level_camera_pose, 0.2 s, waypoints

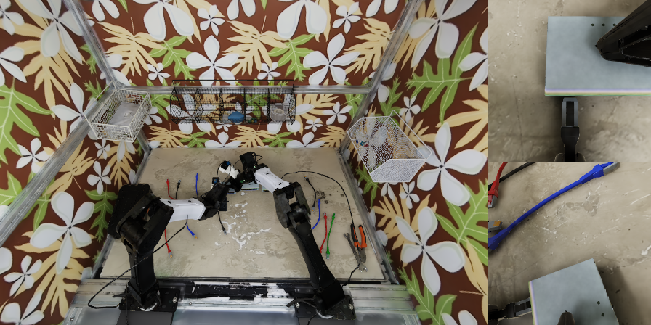R -107 847 580, -79 61 5, 27 27 92, 0. L -138 863 504, 2 77 63, 100 -1 -2, 6. Camera 886, -1 76 65, 100 2 0
R473712395421561505527527592000 L465716376502577563600499498006

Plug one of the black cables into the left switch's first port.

R474717394423563503528530591000 L465716376502577564600499498000
